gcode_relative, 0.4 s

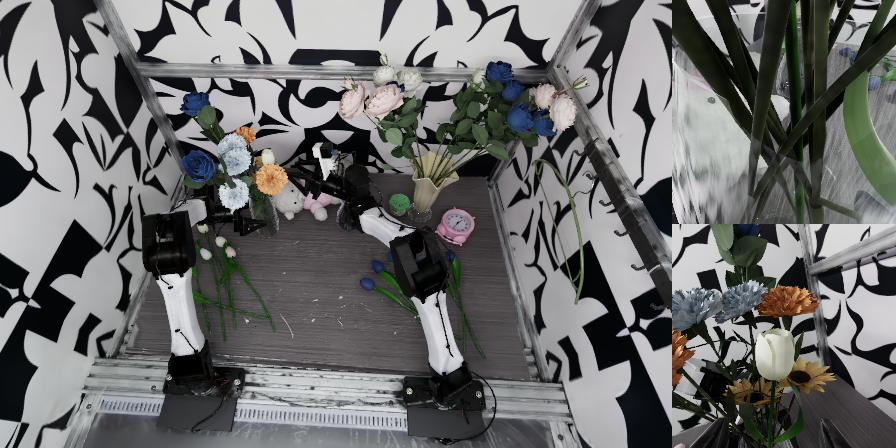R 498 104 280, 31 94 13, 93 -28 -22, 51. L 481 223 97, 23 -95 -22, -97 -25 7, 81. Camera -164 -40 997, 56 3 -83, 5 -100 0

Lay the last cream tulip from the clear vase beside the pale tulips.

T1 G91 G1 X3.1 Y12.5 Z2.2 A-0.3 B-0.7 C-0.6 S50.5
T2 G91 G1 X-0.4 Y-1.0 Z2.2 A0.0 B0.0 C0.0 S70.3
